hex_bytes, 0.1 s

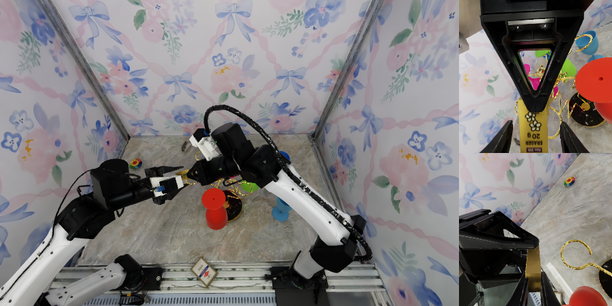R -116 485 321, -82 55 17, 51 56 66, 13. L -152 501 321, 76 33 56, 24 66 -71, 51. Camera 879, -1 77 64, 100 1 0

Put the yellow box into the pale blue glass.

7FD8007FA800800800FB68008008008008008006F0
